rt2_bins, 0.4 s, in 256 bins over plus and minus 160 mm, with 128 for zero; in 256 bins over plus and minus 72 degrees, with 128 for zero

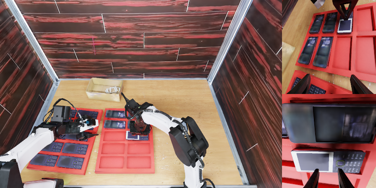R 279 -55 61, 3 13 -99, 1 -99 -13, 30. L 283 166 125, 32 -71 -63, -94 -17 -29, 65. Camera -109 -79 879, 63 1 -77, 0 -100 -1

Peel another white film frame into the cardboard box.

0 129 127 123 128 129 128 170 128 128 128 128 128 128 70
